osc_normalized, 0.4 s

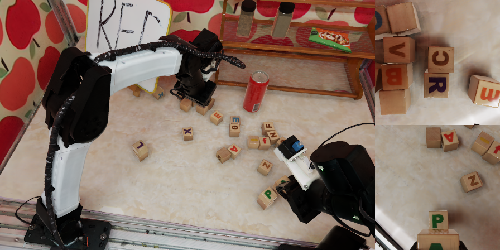R 123 -189 153, 46 37 -81, 65 -76 2, 30. L 401 23 89, 30 -16 -94, -45 -89 1, 45. Camera -118 -8 695, 57 7 -82, 12 -99 0

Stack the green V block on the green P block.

[-0.023, -0.041, -0.038, 0.060, -0.051, 0.029, 0.62, -0.001, 0.002, -0.020, 0.003, 0.004, -0.002, 0.03]
